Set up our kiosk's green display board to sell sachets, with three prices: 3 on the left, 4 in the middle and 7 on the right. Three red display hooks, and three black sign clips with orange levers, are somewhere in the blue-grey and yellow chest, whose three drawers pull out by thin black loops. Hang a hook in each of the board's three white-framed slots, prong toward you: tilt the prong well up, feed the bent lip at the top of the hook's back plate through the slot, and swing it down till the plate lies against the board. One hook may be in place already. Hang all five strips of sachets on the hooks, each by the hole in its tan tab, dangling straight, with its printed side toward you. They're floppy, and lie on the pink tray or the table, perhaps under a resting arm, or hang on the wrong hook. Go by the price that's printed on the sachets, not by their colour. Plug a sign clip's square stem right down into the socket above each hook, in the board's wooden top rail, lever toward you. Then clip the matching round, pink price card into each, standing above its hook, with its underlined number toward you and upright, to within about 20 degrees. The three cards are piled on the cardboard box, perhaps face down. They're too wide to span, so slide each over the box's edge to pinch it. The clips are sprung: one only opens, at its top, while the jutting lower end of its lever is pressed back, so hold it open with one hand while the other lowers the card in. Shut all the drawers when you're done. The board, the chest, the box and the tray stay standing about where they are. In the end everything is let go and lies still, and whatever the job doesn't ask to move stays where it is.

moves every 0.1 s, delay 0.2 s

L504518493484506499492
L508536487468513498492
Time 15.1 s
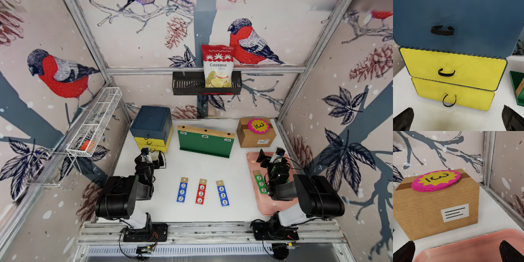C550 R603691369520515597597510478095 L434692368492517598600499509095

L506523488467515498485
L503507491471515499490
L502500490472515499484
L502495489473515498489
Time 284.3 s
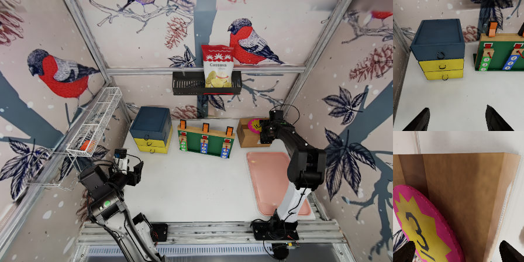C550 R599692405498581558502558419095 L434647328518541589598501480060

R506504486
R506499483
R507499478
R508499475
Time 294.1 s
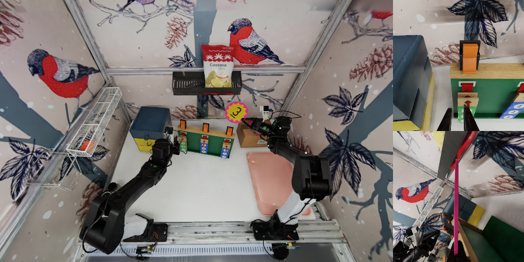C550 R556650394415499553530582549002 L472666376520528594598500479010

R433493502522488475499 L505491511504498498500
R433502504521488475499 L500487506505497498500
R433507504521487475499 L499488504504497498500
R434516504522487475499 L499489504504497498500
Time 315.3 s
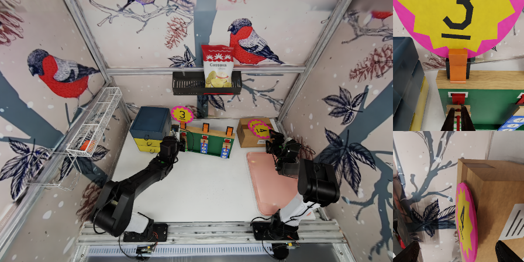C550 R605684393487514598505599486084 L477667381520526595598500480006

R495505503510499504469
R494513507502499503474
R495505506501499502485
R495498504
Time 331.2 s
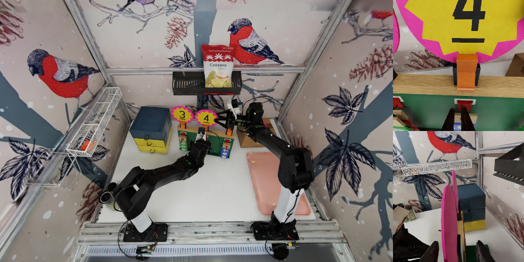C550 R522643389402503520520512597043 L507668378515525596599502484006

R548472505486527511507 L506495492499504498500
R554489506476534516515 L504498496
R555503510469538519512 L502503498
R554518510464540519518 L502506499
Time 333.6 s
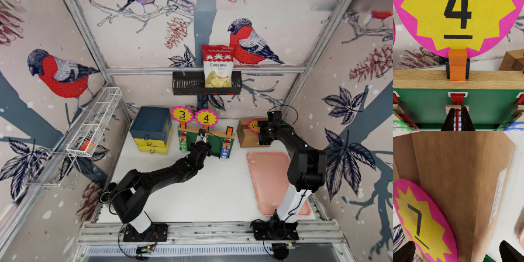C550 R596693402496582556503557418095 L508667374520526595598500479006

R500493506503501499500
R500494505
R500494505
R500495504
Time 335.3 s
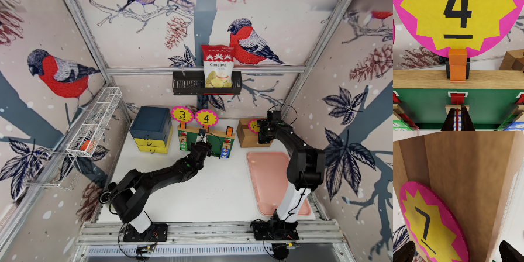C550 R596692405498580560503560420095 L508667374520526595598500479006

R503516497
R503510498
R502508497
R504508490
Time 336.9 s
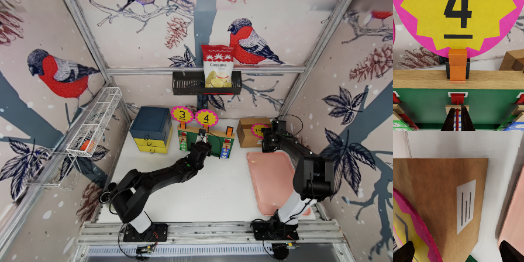C550 R601696392499579561502561421095 L508667374520526595598500479006

R498488489496498501500
R498481489497498501500
R498475491497498501500
R498476493
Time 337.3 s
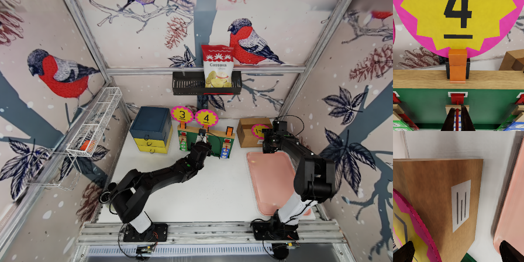C550 R601696391499581559502559419095 L508667374520526595598500479006

R499478495
R499485494
R499488494
R498487496
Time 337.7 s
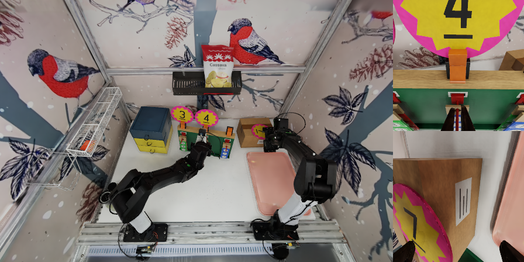C550 R601693390498582557502557418095 L508667374520526595598500479006

R498486497
R499486498
R500489499
R500495500
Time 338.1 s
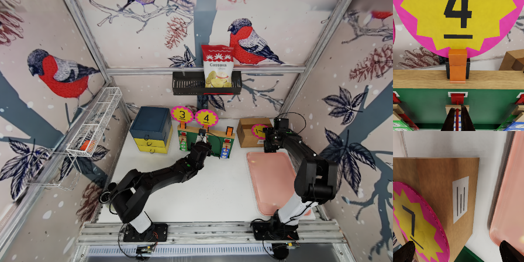C550 R600692389498582556503557418095 L508667374520526595598500479006

hold
R500503500
R500502500
R500502500
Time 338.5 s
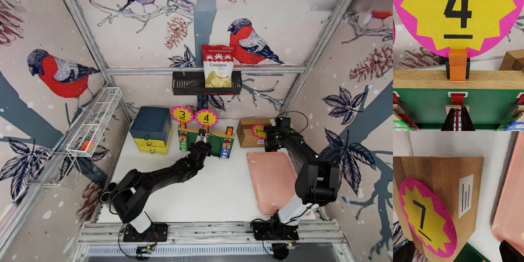C550 R600689389497582558503558419095 L508667374520526595598500479006

R500502500
R500502500
R500502500
R500502500
R500502500
R500502500
R500502500
R500502500
R500502500
hold
R500502500
hold
R501484516519500499500
R501466532538499499500
R501462526545499500500
R502455521547499500500
R502455514544500500500
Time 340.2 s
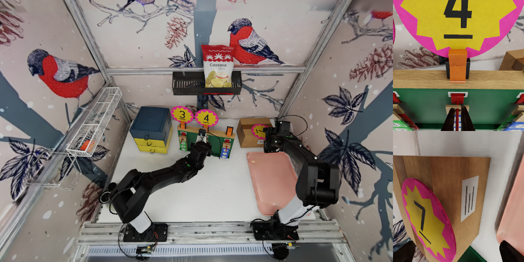C550 R600691391497574568504568427095 L508667374520526595598500479006

R501458509542500500500
R500461506539499501500
R500462503538499501500
R500460503538499501494
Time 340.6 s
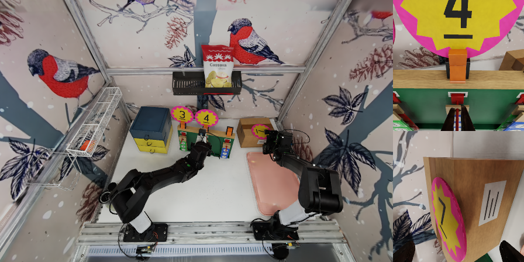C550 R601688391497547588503588453095 L508667374520526595598500479006

R499464502536499501494
R499471502534499501489
R499473500532500501492
R499483502527500501486
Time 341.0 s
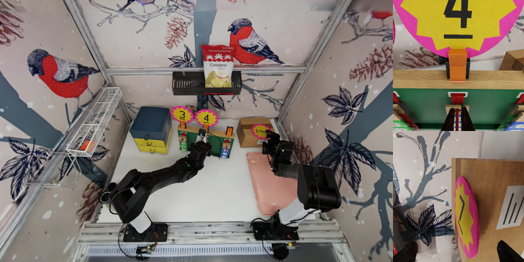C550 R601684391496520598502598480088 L508667374520526595598500479006

R498493503522499502490
R498506508512499502468
R497514512503499502473
R497504511501499501485
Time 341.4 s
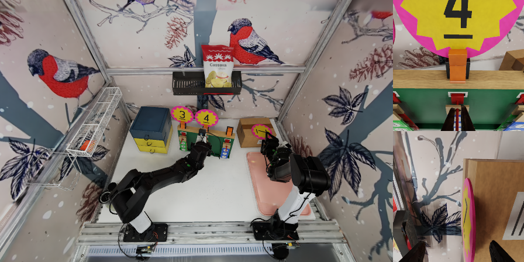C550 R601687392496503600501600497067 L508667374520526595598500479006

R499495508
R498496504
R497499502
R497499502
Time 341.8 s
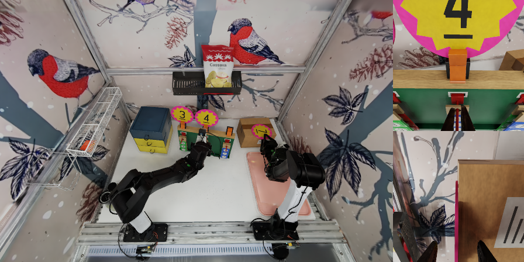C550 R601689395496502600500600498046 L508667374520526595598500479006

R498499502
R498499502
R498499502
R498500501
R498501501
hold
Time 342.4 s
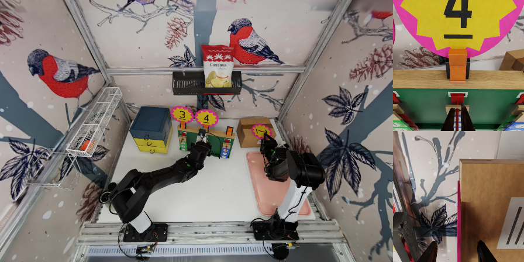C550 R601689395496501600500600499046 L508667374520526595598500479006

hold
hold
hold
hold
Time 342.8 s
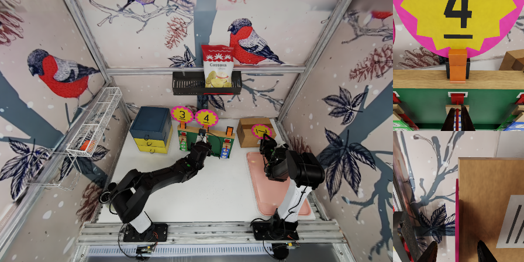C550 R600689395496501600500600499046 L508667374520526595598500479006

R501500500501501500460
R501500500501500500460
R500499500501500500474
R500499499
hold
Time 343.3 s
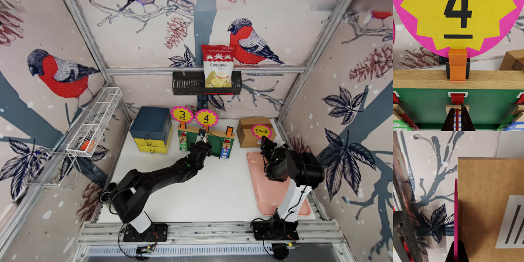C550 R600689395496501600500600499003 L508667374520526595598500479006

hold
hold
hold
hold
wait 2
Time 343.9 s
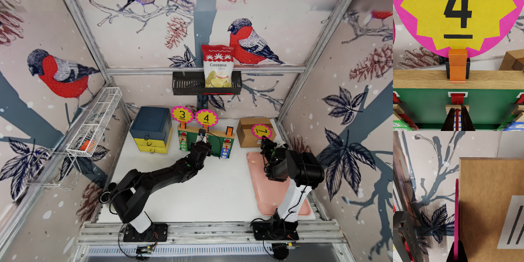C550 R600689395496500600500600500002 L508667374520526595598500479006

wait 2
R498494497496499499499 L510502498500497501500
R496487494493497497499 L520504497499493501500
R483460490502489489499 L541503495499494502500
R471435487513482480499 L555498494500495501500
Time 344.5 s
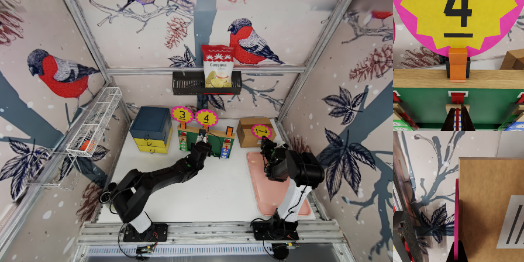C550 R600689395496502600499600498002 L509668374519526595598501480006

R458429484522474471499 L556494494500497500500
R450433482526469465499 L553494494500498499500
R449437482527467463499 L544493496500499498500
R450433483529467463499 L539492498501501498500
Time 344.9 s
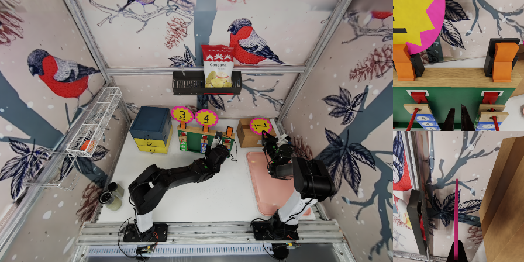C550 R592672392479492597515598512002 L529669371518526595598502480006

R452431481532468464499 L523494499
R453436478532469465499 L510495500
R454454478532468464499 L501496501
R454468477533468462499 L500496501
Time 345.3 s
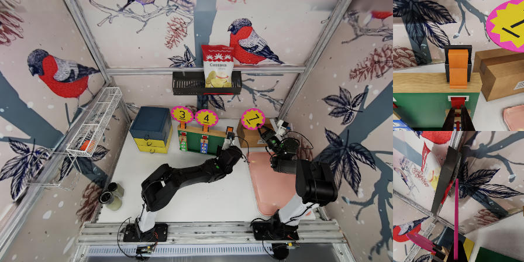C550 R578654389445479581535582546002 L540668370521525595598500478006

R457484482530469463499 L501496501
R459501488526469465499 L501495501
R462510493519472470499 L501496501
R466510495516474474499 L501498501
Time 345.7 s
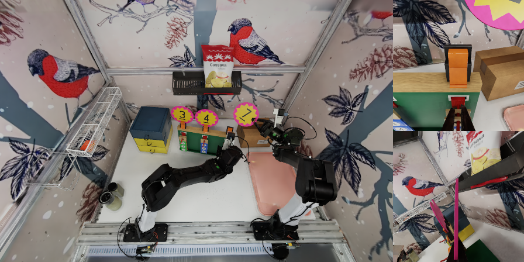C550 R566641384417480552540545580002 L540668370520525595598501479006

R474495496513482482499
R480482499511489489499
R485486499508492492499
R486492498506492491499
